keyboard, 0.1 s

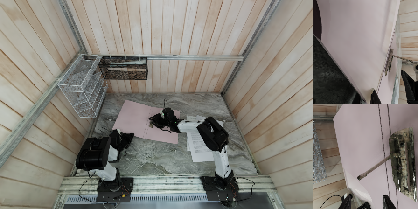R -35 803 523, -78 48 40, 42 88 -24, 39. L -173 854 429, 42 47 78, 37 -87 32, 12. Camera 876, 0 76 65, 100 -1 0

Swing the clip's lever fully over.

R> a3 f3 w3 L> x6
